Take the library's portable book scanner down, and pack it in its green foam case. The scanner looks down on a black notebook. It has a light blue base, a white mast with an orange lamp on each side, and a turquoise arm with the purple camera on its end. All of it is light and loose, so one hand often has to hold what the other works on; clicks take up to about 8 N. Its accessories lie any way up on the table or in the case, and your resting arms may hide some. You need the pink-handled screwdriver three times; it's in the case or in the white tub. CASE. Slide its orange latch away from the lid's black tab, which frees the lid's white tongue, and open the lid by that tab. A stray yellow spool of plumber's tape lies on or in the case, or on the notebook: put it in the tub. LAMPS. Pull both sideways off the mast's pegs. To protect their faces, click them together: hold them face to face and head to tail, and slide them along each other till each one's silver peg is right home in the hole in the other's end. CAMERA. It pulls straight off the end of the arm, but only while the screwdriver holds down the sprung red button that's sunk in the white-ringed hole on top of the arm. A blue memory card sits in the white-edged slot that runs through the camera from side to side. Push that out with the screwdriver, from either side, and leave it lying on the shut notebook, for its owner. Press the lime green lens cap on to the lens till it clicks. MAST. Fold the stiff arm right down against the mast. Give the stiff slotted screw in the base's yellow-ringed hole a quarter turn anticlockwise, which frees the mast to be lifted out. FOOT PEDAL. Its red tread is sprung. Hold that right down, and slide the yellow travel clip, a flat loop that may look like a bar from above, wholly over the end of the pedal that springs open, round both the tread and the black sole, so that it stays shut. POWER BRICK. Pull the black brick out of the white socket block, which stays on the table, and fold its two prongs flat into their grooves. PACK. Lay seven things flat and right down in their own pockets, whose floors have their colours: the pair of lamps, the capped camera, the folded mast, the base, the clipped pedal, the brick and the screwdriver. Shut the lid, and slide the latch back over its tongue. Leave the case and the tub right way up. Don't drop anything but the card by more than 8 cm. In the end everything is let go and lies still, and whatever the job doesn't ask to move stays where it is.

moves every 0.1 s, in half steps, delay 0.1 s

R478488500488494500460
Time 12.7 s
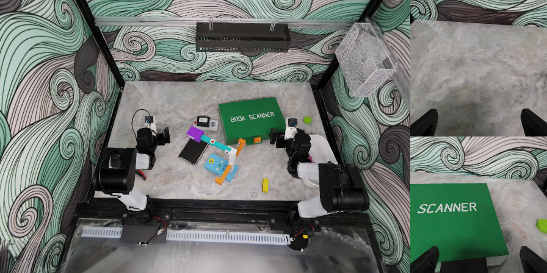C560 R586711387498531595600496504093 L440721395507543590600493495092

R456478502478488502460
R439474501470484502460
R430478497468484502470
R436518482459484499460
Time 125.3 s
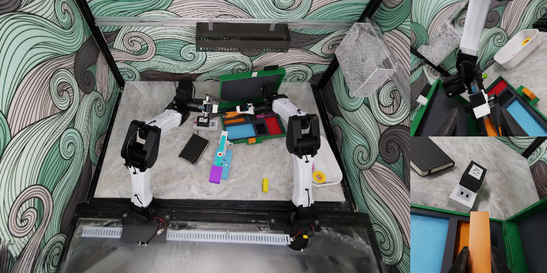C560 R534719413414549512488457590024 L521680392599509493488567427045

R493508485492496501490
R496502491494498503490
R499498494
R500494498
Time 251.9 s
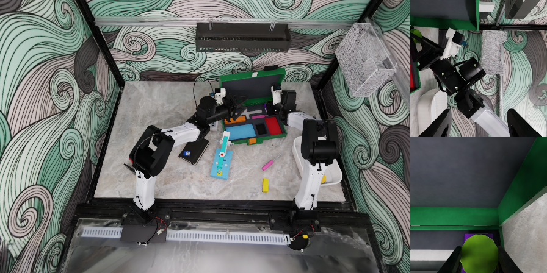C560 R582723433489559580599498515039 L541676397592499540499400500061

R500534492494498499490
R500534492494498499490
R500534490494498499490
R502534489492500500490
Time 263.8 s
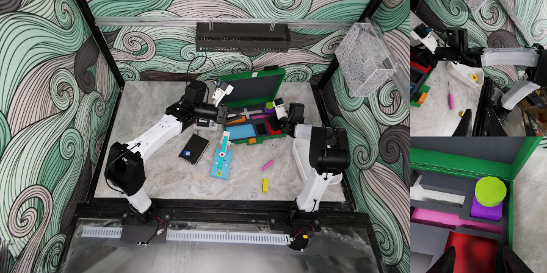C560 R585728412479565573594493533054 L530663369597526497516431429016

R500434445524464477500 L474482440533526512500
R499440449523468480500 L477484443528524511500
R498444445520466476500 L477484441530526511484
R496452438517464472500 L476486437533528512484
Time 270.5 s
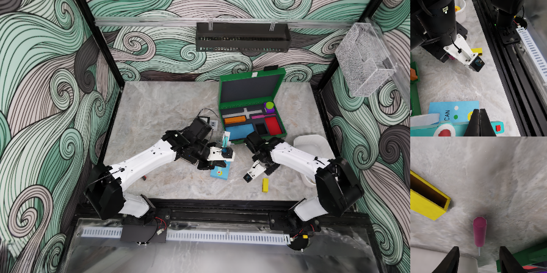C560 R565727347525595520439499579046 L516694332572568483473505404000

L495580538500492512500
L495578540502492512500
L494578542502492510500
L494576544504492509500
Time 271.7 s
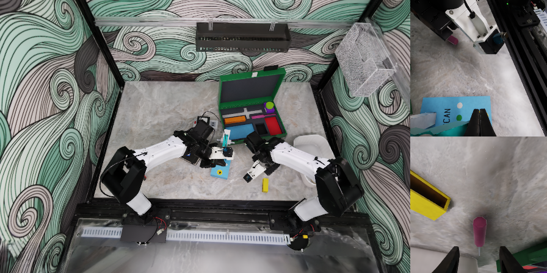C560 R565727347525595520439499579046 L516709341570570482473502404000

L442446503503496506500
L457454520501496506514
L475458531501498506511
L494466536499500504535
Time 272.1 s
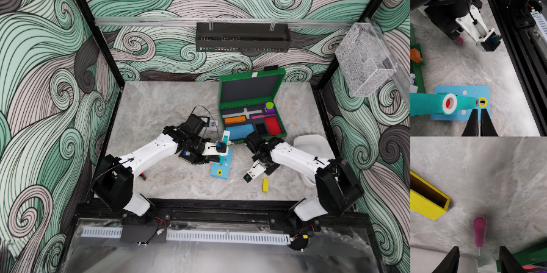C560 R565727347525595520439499579046 L510700343570570486476505403007

L503476540497502505526
L505490540493500505540
L504494534493500505528
L503492526494500503515
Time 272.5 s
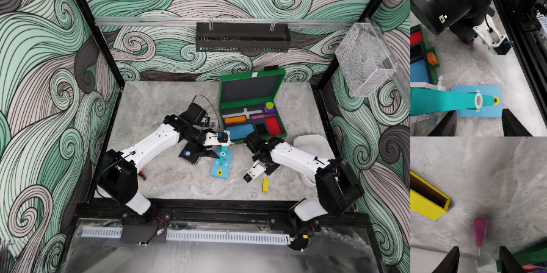C560 R565727347525595520439499579046 L512695350569571487476506403056

L501496516
L500498512494500501528
L501498514494500501528
L501498518496500503514
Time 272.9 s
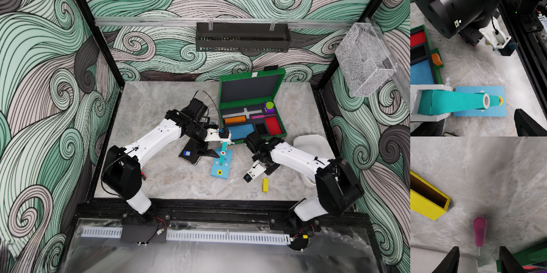C560 R565727347525595520439499579046 L512693353569571486475505403084

L502496520
L502494522
L503494526
L502496522
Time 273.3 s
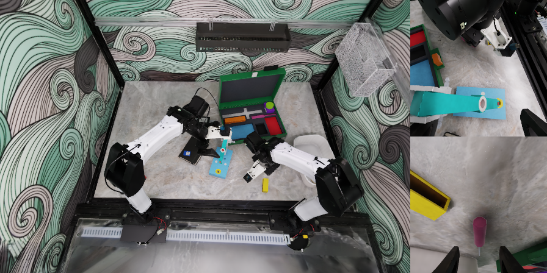C560 R565727347525595520439499579046 L513693354568572485474504403091

L501498518
L500500512
L500500512
L500502512
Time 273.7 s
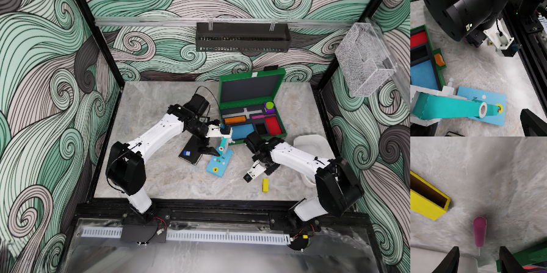C560 R565727347525595520439499579046 L513692355568572485474504403091

L500502512
L500502512
L500502508
L499502506
L499502504
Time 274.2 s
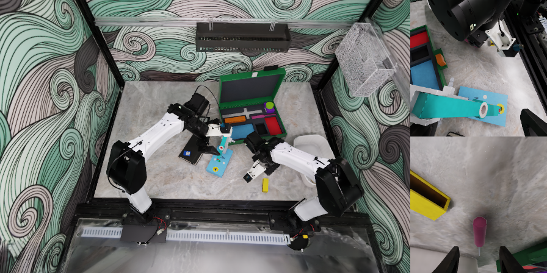C560 R565727347525595520439499579046 L513692356568571485475504403091

L499502504
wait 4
L499504504504512499500
L499506506506526501500
L501512506508534500500
L499516496507538503500
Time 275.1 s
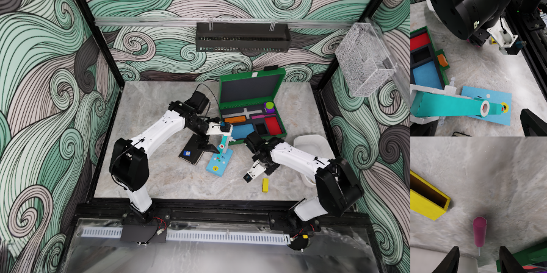C560 R565727347525595520439499579046 L514693359567572483470507405091

L503518481502530502500
L507516472500520500500
L511514470498512498500
L511510472496508499500
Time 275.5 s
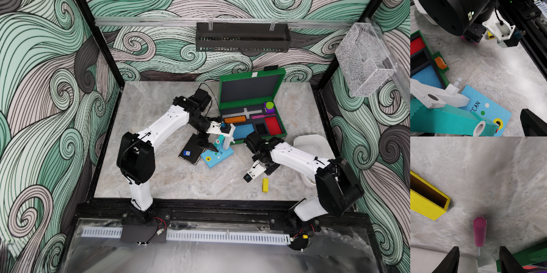C560 R565727347525595520439499579046 L514695360565573479459510409091

L511514473496508499500
L515518471494508499500
L518522468494508499500
L516522468494506501500
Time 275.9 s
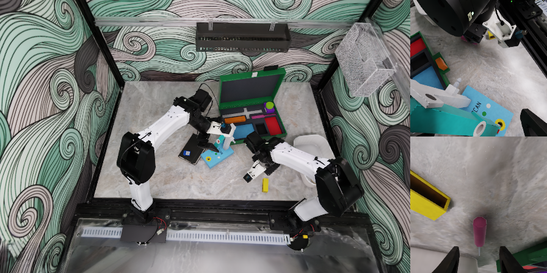C560 R565727347525595520439499579046 L515695360565573479458511410091

L513520471492506501500
L509516474492504501500
L508514476492504501500
L508514476492504501500
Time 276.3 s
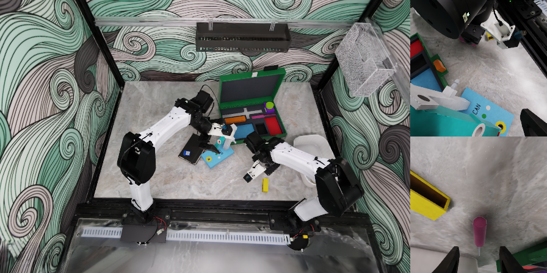C560 R565727347525595520439499579046 L516696359565573479457511410091

L508514476492504501500
L506512479494504501500
L503508485
L500504492
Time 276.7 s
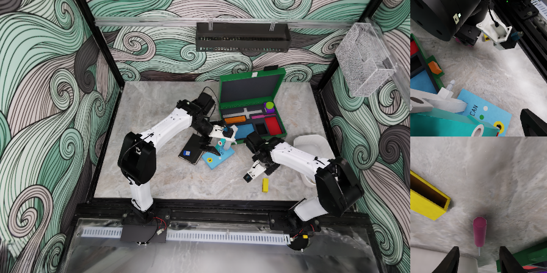C560 R565727347525595520439499579046 L516698357564573476456510411091

hold
hold
hold
L499498506498498498487
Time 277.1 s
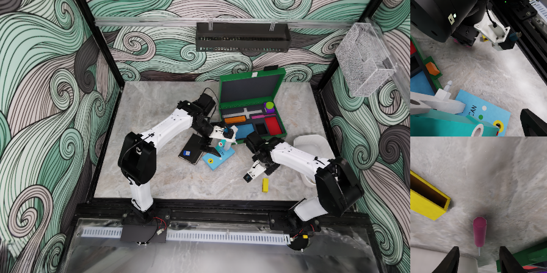C560 R565727347525595520439499579046 L517698357564573476456509411091

L500498512498498500487
L501496516498498500480
L503492516498498500486
L503486516500500500480
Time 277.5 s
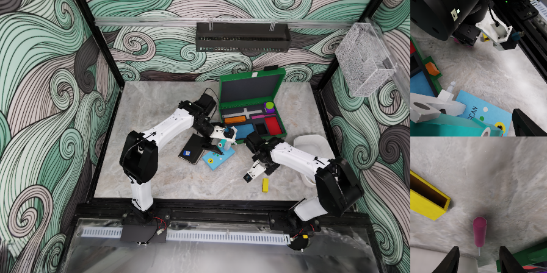C560 R565727347525595520439499579046 L518699358564573475456508411070

L503484516502500500486
L503484518502500500479
L501484516502500500486
L499486514502500500479
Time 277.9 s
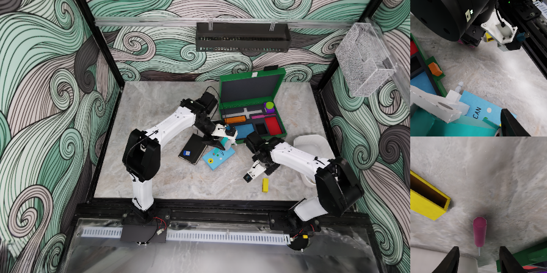C560 R565727347525595520439499579046 L519699359563573474456506410045

L502482520509500496483
L502478524515502493488
L506472529521502490494
L506472529521502492494
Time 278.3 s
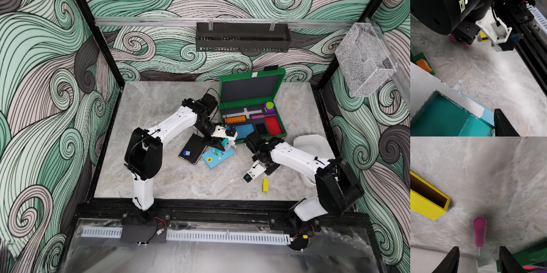C560 R565727347525595520439499579046 L518701357561573469457498410032

L506470529521502492494
L506472529521502492505
L505474526519502490500
L506478519515502491500
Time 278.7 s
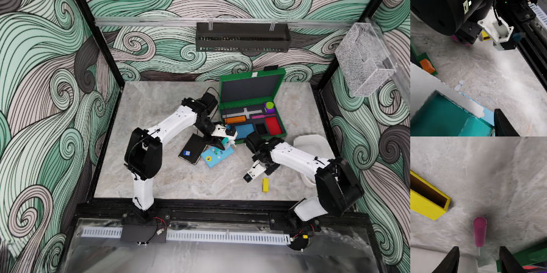C560 R565727347525595520439499579046 L518700358561573471457501410032

L507482515513502493500
L507482513511502494500
L506484511509500494500
L505486507507500495500
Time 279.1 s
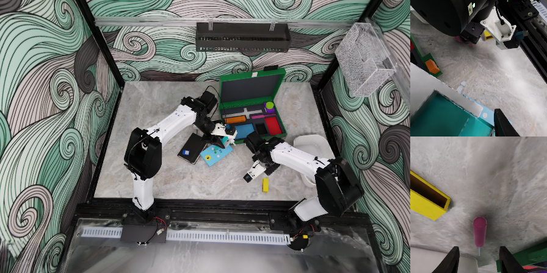C560 R565727347525595520439499579046 L518699360562574473456504410032

L505488503
L504488499
L501488496
L501490496
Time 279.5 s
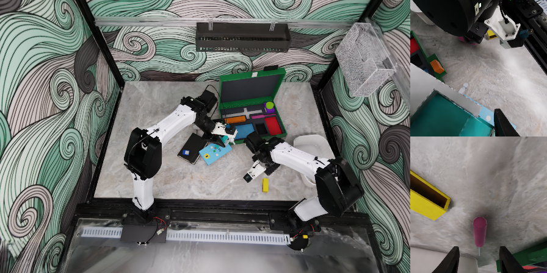C560 R565727347525595520439499579046 L518699361563574475456507411032

L501490496
L501490496
L501492496
L501494496
L501496496
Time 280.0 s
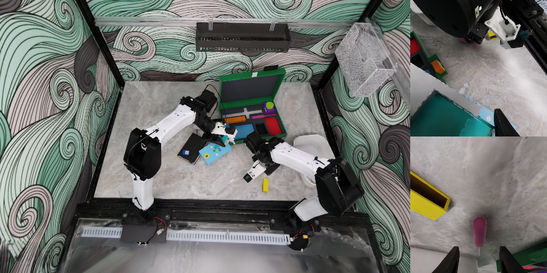C560 R565727347525595520439499579046 L518699361563574476456508411032

L501496496
L501498496
L501498496
L501498496
L501498496
L501498496
L501498496
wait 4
L504486487
L504472477
L504474479495488497500
L505482481491476494500
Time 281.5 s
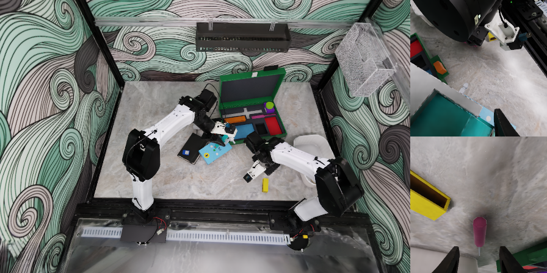C560 R565727347525595520439499579046 L518696361564573477457509410032

L505500485487468494500
L499528486480464500500
L496560489469460508500
L488590492463456517500
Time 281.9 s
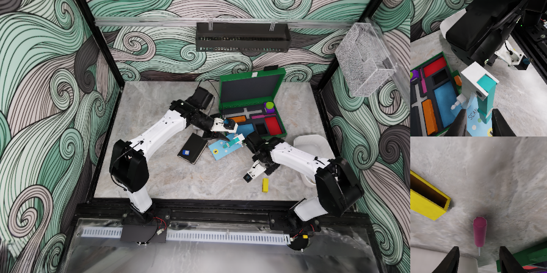C560 R565727347525595520439499579046 L521683359577562488468522408027

L500500500500500500500
L500500500500500500500
L498506500
L488558492485494517500
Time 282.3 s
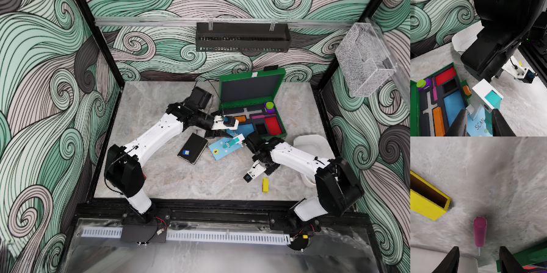C560 R565727347525595520439499579046 L524674359584553492473530409027

L486590499477490527500
L484602503475490529500
L484602503475490529500
L483604497477474529514
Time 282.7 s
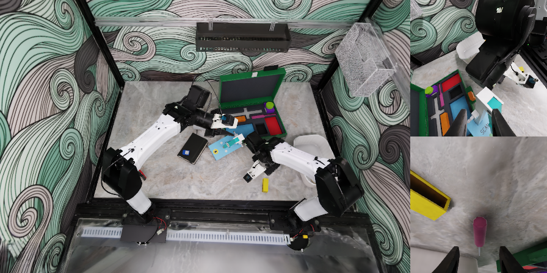C560 R565727347525595520439499579046 L524671358586550492472533410027

L484600493481458528500
L485576495488446523496
L490528502503440514491
L492506514511434506500
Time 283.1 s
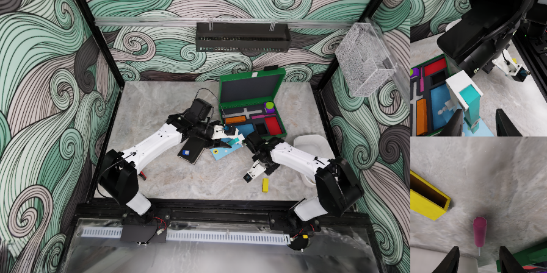C560 R565727347525595520439500579046 L522684353581558497481522404033

L492514514509432506500
L490524514505430507506
L490528512503430507506
L488528510503430506507
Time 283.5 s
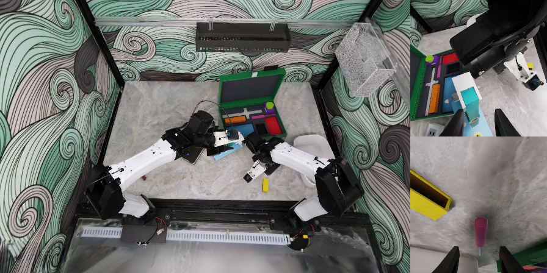C560 R565727347525595520439500579046 L523683350579558521505528404035

L481526520507428505500
L477526529509424504500
L476526533509424504500
L477526539509438504500
